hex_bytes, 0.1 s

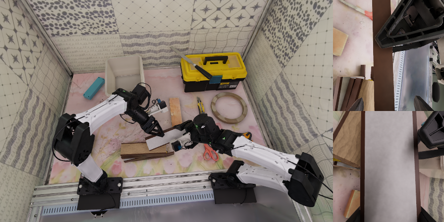R 54 766 350, -69 61 38, -27 -71 65, 60. L -30 743 344, 71 60 -37, 26 -71 -65, 61. Camera 920, 0 85 52, 100 0 0

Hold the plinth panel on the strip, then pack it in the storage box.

800800800800800800CBB7FF7FC8448008008005AD
